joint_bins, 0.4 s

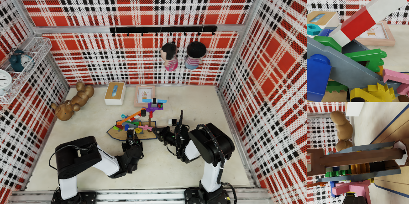R joints 25 105 21 71 -31 83, 319 -68 93, 55 81 -20, -11 -17 -98, 0. L joints -63 110 33 56 -63 -20, 297 42 93, 98 2 -18, 2 -100 2, 13. Camera -133 -64 879, 64 0 -77, -1 -100 -1

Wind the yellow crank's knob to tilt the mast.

128 128 128 128 128 128 0 128 138 126 141 127 129 29
